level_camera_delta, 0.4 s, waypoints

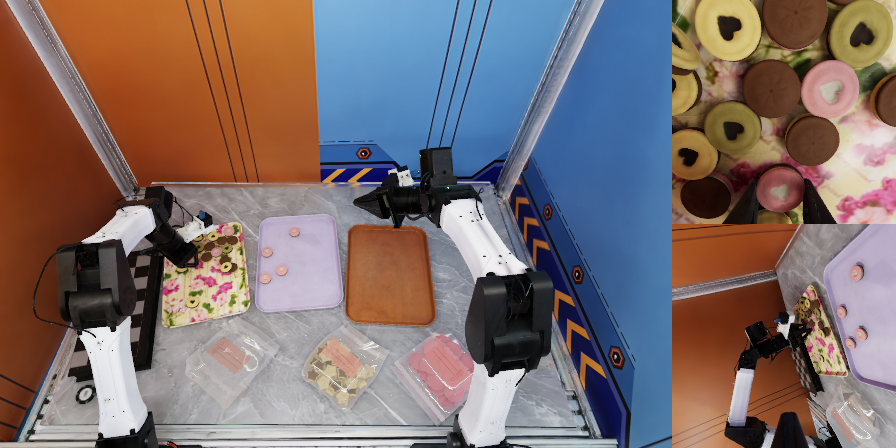R 50 622 586, -87 38 32, 32 92 -23, 0. L -394 861 598, 15 97 17, 77 -1 -63, 29. Camera 881, 0 77 64, 100 1 0

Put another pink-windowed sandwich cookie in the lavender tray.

R500500500500500500500 L500460502500500500498
